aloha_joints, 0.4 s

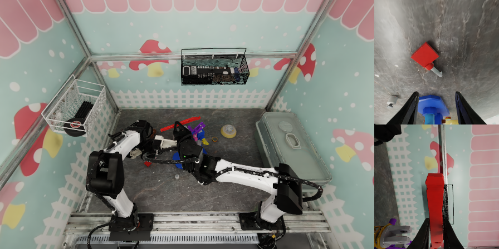R joints 66 96 74 21 51 -86, 310 84 349, 96 27 1, 0 -6 100, 17. L joints -7 99 69 -54 10 -107, 322 240 67, 9 -18 -98, 98 19 5, 50. Camera -115 47 883, 63 -1 -78, -1 -100 0
[-0.125, 1.726, 1.202, -0.948, 0.168, -1.868, 0.53, 1.159, 1.674, 1.299, 0.365, 0.887, -1.494, 0.18]

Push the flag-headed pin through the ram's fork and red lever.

[-0.118, 1.743, 1.205, -0.993, 0.137, -1.889, 0.54, 1.148, 1.688, 1.271, 0.399, 0.833, -1.520, 0.04]
